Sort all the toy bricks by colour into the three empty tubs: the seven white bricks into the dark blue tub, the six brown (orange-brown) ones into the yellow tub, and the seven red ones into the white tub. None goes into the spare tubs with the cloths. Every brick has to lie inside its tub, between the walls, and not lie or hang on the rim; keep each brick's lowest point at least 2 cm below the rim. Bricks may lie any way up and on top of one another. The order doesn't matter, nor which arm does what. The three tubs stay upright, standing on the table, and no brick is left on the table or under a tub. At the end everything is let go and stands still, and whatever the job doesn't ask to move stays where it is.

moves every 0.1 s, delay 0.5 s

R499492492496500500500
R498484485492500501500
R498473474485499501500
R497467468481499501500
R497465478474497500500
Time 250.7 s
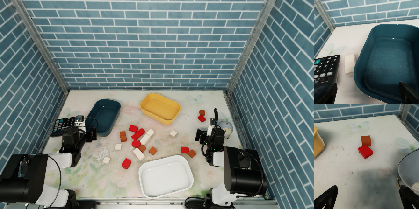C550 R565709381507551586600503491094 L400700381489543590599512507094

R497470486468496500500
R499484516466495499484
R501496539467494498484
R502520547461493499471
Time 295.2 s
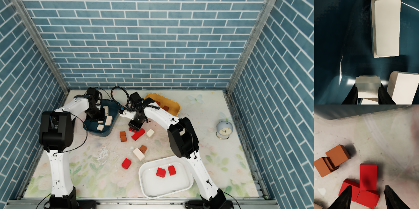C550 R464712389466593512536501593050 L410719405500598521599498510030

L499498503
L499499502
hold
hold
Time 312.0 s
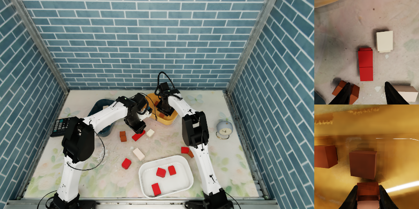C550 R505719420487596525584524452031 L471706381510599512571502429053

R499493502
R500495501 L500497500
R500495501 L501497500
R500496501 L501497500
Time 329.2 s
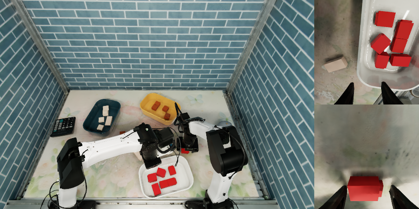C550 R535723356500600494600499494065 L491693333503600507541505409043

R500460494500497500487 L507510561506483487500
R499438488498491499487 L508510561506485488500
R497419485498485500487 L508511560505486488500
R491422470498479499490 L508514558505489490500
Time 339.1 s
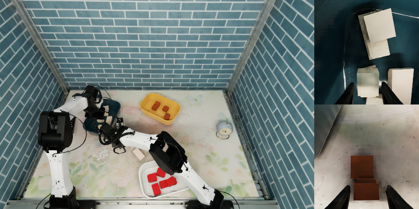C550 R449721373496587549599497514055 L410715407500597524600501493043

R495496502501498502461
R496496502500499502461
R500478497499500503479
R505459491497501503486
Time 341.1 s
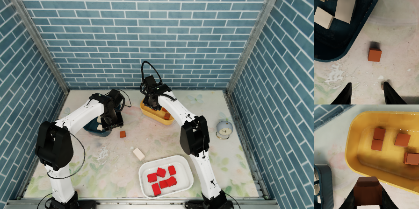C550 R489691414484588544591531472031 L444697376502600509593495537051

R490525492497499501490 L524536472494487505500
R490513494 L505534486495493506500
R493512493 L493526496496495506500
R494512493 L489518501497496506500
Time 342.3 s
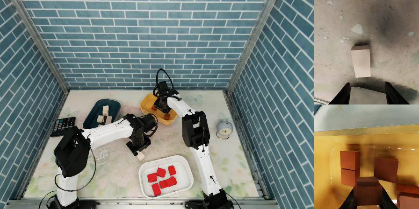C550 R500715425482590540584535458030 L475709351504600499577497564054

L500498500
R501498500 L501498501
R501498500 L502498501
R501498501 L502498501
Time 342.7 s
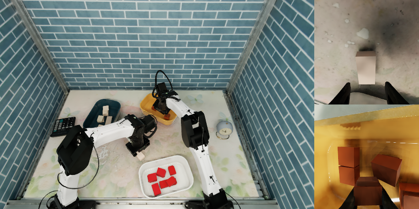C550 R499717424482591538584535458030 L473712351500600497575502566054

R501498501 L502499501
R500498501
R499498501
R500498501
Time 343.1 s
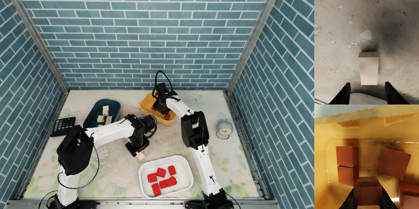C550 R499717424482591538584534457030 L472712351498600496575504566054

R500498501
R500498501
R499498501
R500498501
R500498501
R500498501
R499498501
R499498501501500500515 L504514503502500498500
R500498501501500500515 L507529506503500496500
R500498501501500500511 L502534502501500498500
R500498501 L496533496498500501500
R500498501 L497520497
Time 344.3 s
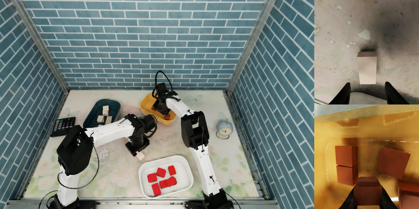C550 R499717423482591537584534457030 L473711351499600497575503566054

R500498501 L499509499
R500498501 L500505499
L499504498
L498504498
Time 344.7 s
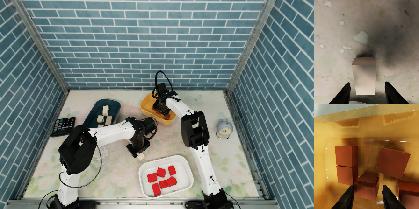C550 R499717423482591537584534457044 L473718352499600498575502566054

L498504498
L498504498499501500462
L498502498500500500462
L496480500500501500479
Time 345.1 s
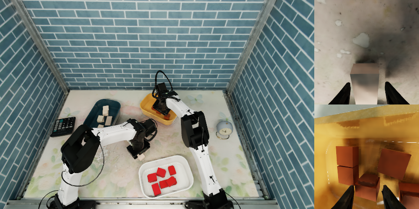C550 R499717424482591538584534457044 L473720352499600497575503566054

L493459501501502500486
L480444511501504501486
L470431523503505500486
R503481492500499498500 L458438538505506500490
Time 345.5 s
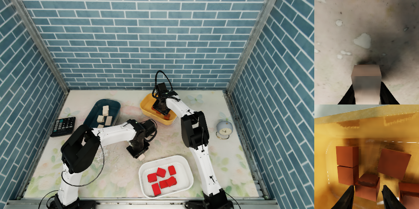C550 R499717424482591538584534457044 L473721351499600497575503566034

R506462484500498496500 L448452543504506501490
R502444474504494492500 L444466545503507502490
R495430468508489489500 L445472545502508502490
R472432461514485488500 L447472547504509501490
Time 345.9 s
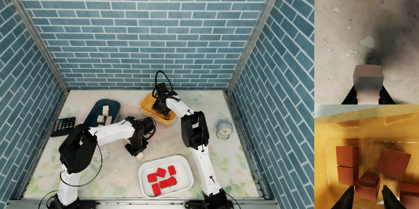C550 R499717424482591538584534457044 L470715353498600496576504565031

R453444457518482487500 L448474548504509501490
R440475452516480484500 L448480551505508501490
R435497453516480482500 L449483554506508500490
R435511458515482481509 L451494559509507500490
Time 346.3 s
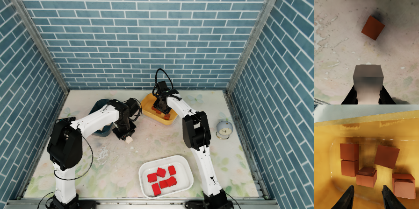C550 R500709420484591538585532459044 L454702369500600500575500566031

R437515461516484480509 L453504563511506500490
R440512463515486482507 L467530548508505500490
R442519461513488482500 L481551536505504500490
R447529465509492485500 L495547516501503501490
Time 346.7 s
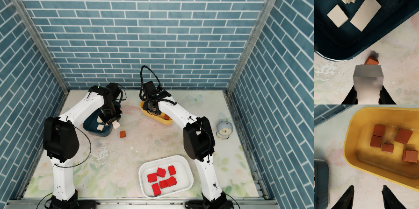C550 R484693405485586549595527482044 L437695386502600506577495564031

R449530470508494490500 L505536504498503501490
R472537482504497492500 L507515503
R494543492500500493500 L507501505503502500490
R505533500499502495500 L507498506503502500490
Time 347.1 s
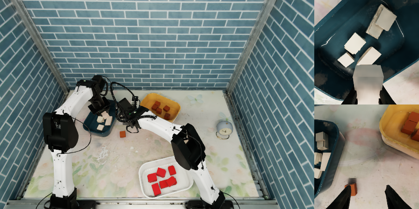C550 R461695388487580558599512506053 L420700402501599512577492564031

R509525505499503496500 L506497505503502500490
R508518504500503497500 L505497504502502500490
R506515503500502497500 L505497504
R506516502500502497500 L504497504
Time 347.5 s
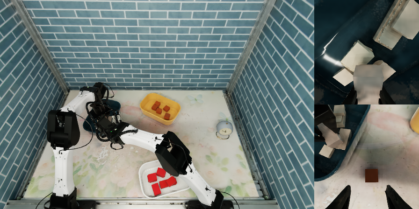C550 R444705376487579561598502518054 L418712402501600507577495563031

R506515501500502496500 L503497503
R506515501499502496500 L501497504
R505512501499501497500 L500497504
R503506500 L500497503
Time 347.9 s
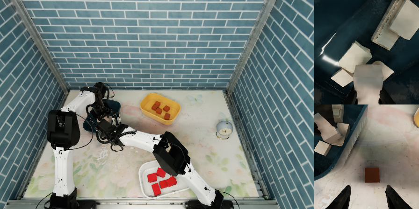C550 R445708376489579560598501518054 L419712403501600508578494563031

R502500500 L500498502
R500497500
R500497500
R500498500
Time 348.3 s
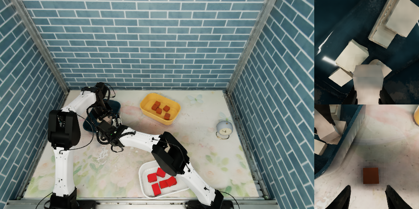C550 R445711376491579560599499517054 L420712403501600508578494562031

R500498500
R500498500
R500498500
R500498500
R500498500
R500498500
R500498499
R500498499
R499498499
R500498499
R499498499
R499498500
R497502504501500502500 L500500500500500500514
R495507509502500503500 L500500500500500500514
R495514511 L496479491499500500512
R496521511501500502500 L493458482497501500500
R498528509499499499500 L483455466495503500500
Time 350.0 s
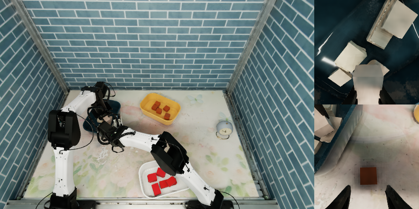C550 R446713377492580560599497516054 L420711404501600510579493562031

R499533506498499497500 L474457452494505500500
R499531504498499497500 L465466439494506500505
R498524503 L460478432493505501505
R496515503 L462487434493505500500
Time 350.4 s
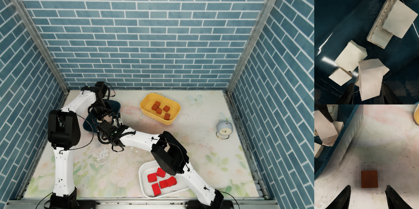C550 R446712378491578561599500515054 L420710403501600508579494562044

R495511503 L466492438494505500500
R496511502 L475493451497503500500
R497512501 L483493462498501499500
R497512501 L492493478
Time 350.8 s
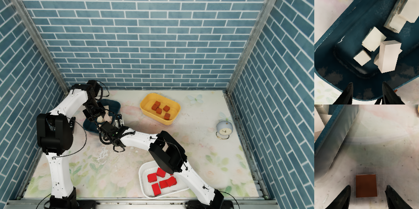C550 R447718380493579561599497515054 L413700391500600504581498559047

R497512501 L497495487
R498511500499499499462 L500496491
R499508500499499500462 L499497492
R504486493497498499479 L499496493
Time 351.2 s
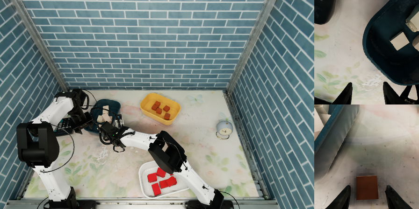C550 R446719380493579561599498514054 L402699373499600497582503558048

R510469485495497499486 L500496493
R528457490493493497486 L500495494
R544446496492490496486 L500496496
R558438515493489498490 L500498498
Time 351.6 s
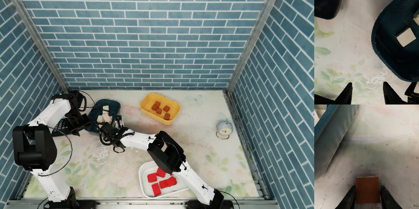C550 R446721381493579561599497515034 L401698371499600496582503557048

R565437530494488501490
R566441537494486502490 L501502499
R565447537494484501490 L501502499
R562466533491483499490
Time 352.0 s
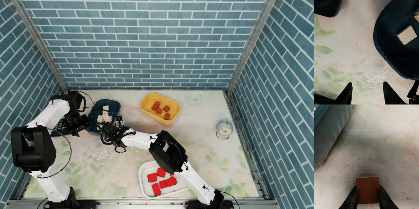C550 R450719378493582556598495519031 L400697370499600497582502557048

R560481531488482498490
R558482537493483501490
R557485543496485502490
R549514535497488502490
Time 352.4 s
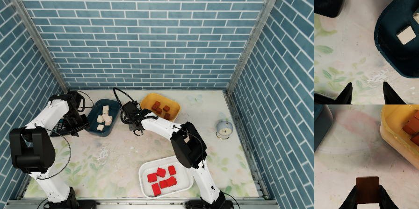C550 R473703391490586550597497525031 L400697370499600498582502557048

R538537528497491502490
R516542509497493501490
R497536498498495500490
R487519493499496501490
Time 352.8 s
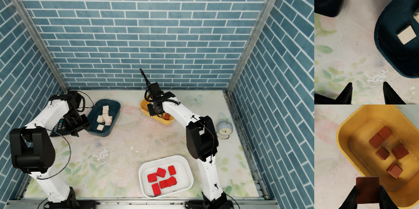C550 R496696407486589543594498533031 L400697369500600497582502557048

R486504496500497502490
R489497499501498502490
R492497499
R492497498
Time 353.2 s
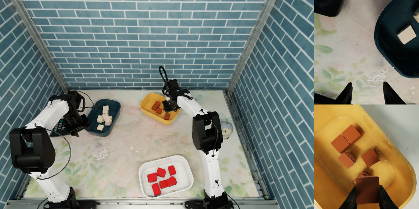C550 R513707416486591539593499536031 L400697369500600497582502557048

R492497498
R492497498500498502514
R492497498500498502514
R498480488499499502511
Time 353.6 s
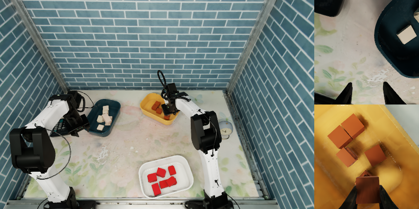C550 R512711415486592538593499537031 L400697369500600497582502557048

R505464478497501501500
R523453457489505499519 L500501500500500500520
R538441440482508498519 L500500500500500500520
R553440428477512496531 L500500500500500500528
R563446423474516493521 L500500500500500500518
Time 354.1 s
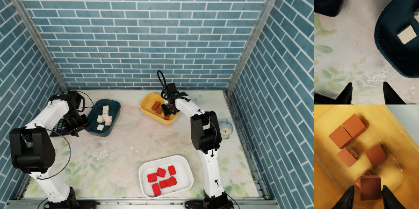C550 R511711415485592537593499538043 L400697369500600497582502557048

R568459421472516491522 L500500500500500500518
R567469418471515490512 L500500500500500500509
R559474427476512491507 L500500500500500500505
R553475436482509493500
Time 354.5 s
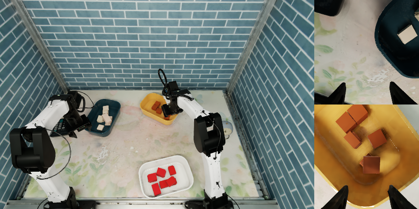C550 R515702405488595528593502536066 L400697369500600497582502557072

R539481454490506495500
R526486469496504498500
R515489480
R509491486
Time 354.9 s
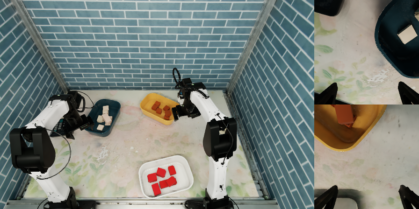C550 R533692387496600505597503523093 L400697369500600497582502557093

R506490489
R505490489
R506490489
R506490489
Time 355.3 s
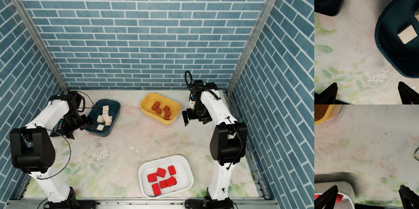C550 R544689377498600496599502515093 L400697369500600497582502557093

R505491491
R504493492
R504498494
R503501497
R502502499
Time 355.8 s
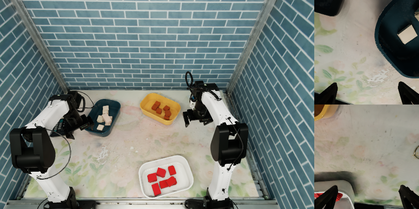C550 R545688376498600496599502515093 L400697369500600497582502557093

hold
hold
R499502501
R499501501
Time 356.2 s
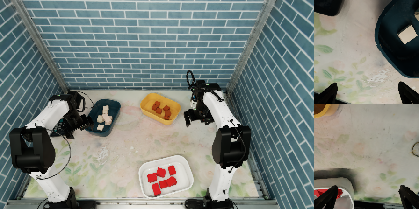C550 R545686374499600497599502515093 L400697369500600497582502557093

hold
R499501501
hold
hold
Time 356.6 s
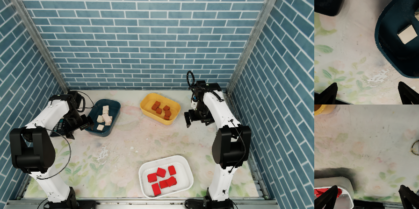C550 R546686374499600496599501515093 L400697369500600497582502557093

hold
hold
hold
hold
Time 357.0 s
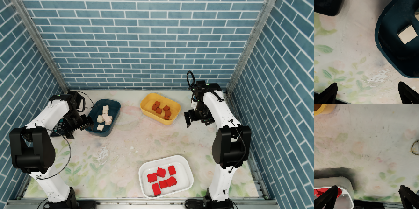C550 R546686374499600496599501515093 L400697369500600497582502557093

hold
hold
hold
hold
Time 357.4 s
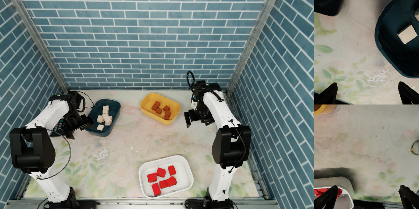C550 R546686374499600496599501515093 L400697369500600497582502557093

hold
hold
hold
hold
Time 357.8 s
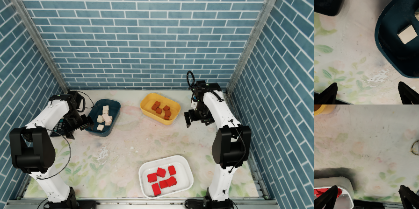C550 R546686374499600496599501515093 L400697369500600497582502557093

done
